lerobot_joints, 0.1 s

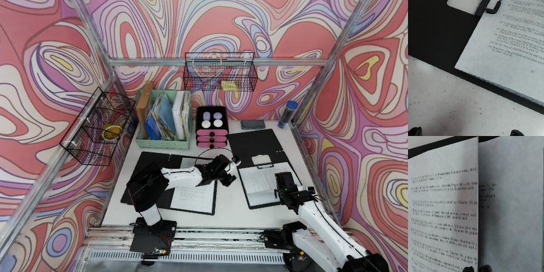R joints 17 50 25 -37 26 93, 213 -315 64, 52 -29 -80, -85 -21 -48, 2. L joints -51 96 53 0 1 1, 272 -47 85, 43 -58 -69, -80 -60 0, 62. Camera -143 38 891, 63 8 -77, 9 -100 -2
{"right_j1.pos": 16.8, "right_j2.pos": 50.0, "right_j3.pos": 24.7, "right_j4.pos": -37.4, "right_j5.pos": 26.0, "right_j6.pos": 92.5, "right_grip.pos": 2, "left_j1.pos": -51.3, "left_j2.pos": 96.1, "left_j3.pos": 53.1, "left_j4.pos": -0.5, "left_j5.pos": 1.3, "left_j6.pos": 1.1, "left_grip.pos": 65}

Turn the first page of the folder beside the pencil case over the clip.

{"right_j1.pos": 16.7, "right_j2.pos": 55.5, "right_j3.pos": 35.1, "right_j4.pos": -43.6, "right_j5.pos": 25.8, "right_j6.pos": 92.4, "right_grip.pos": 1, "left_j1.pos": -51.3, "left_j2.pos": 96.1, "left_j3.pos": 53.1, "left_j4.pos": -0.5, "left_j5.pos": 1.3, "left_j6.pos": 1.1, "left_grip.pos": 66}
